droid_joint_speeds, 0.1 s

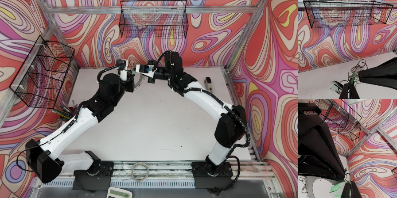R joints 35 98 88 2 -36 -44, 362 72 376, 31 94 -13, 76 -17 62, 2. L joints -37 68 62 -4 -20 -3, 350 104 367, 94 -30 -18, -30 -95 0, 1. Camera -184 -1 937, 56 2 -83, 1 -100 -2

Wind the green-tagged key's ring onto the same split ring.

[0.02, -0.03, -0.09, 0.06, 0.03, -0.29, 1.00, 0.05, 0.02, 0.04, -0.11, 0.17, 0.01, 1.00]
